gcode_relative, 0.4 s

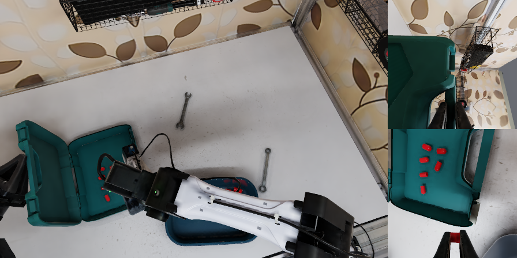R 292 101 89, 23 32 -92, 18 -94 -29, 12. L 406 310 214, 73 -68 5, 0 7 100, 14. Camera 159 -4 768, 35 -10 -93, -29 -96 0

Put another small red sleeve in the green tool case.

T1 G91 G1 X44.7 Y65.4 Z-34.5 A6.1 B-1.2 C-5.0 S0.0
T2 G91 G1 X0.0 Y0.0 Z0.0 A0.0 B0.0 C0.0 S0.0
